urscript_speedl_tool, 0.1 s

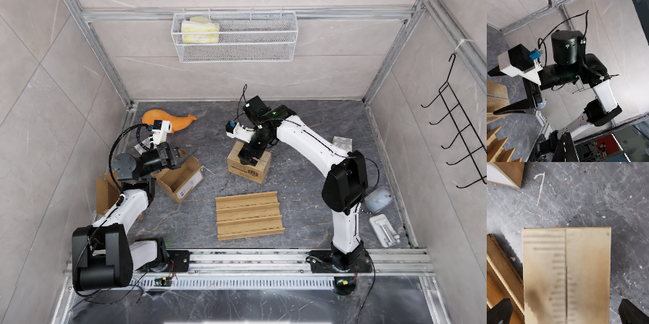R 15 757 494, -33 93 15, 42 0 91, 94. L -152 616 415, 94 -12 31, 2 -91 -40, 0. Camera 922, -1 86 51, 100 1 0

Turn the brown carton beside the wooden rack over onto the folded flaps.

speedl(in_tool([-0.037, 0.001, 0.085, 0.00, 0.00, 0.00]), a=5) # right
rq_move(0) # right
speedl(in_tool([0.000, 0.000, 0.000, 0.00, 0.00, 0.00]), a=5) # left
rq_move(255) # left
